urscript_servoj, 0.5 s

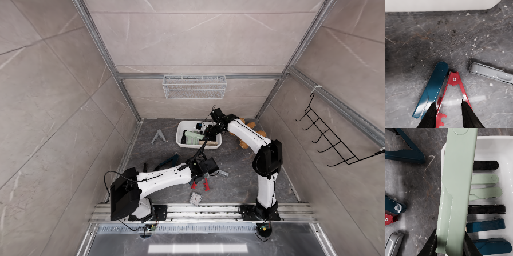R joints 28 120 109 -57 -25 -50, 402 -18 165, 10 54 -84, 99 -15 3, 27. L joints -64 92 65 -45 -23 -53, 209 20 119, 47 -9 -88, -13 -99 3, 29. Camera -47 65 801, 64 0 -76, -1 -100 0
servoj([0.4917, 2.0936, 1.9102, -1.0013, -0.4360, -0.8729]) # right
rq_move(178) # right
servoj([-1.1147, 1.6096, 1.1259, -0.7782, -0.4056, -0.9312]) # left
rq_move(175) # left

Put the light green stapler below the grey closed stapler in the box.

servoj([0.5391, 2.3810, 2.2548, -1.0725, -0.4714, -0.8599]) # right
rq_move(255) # right
servoj([-1.2956, 1.8740, 1.3396, -0.9733, -0.5145, -1.4016]) # left
rq_move(173) # left
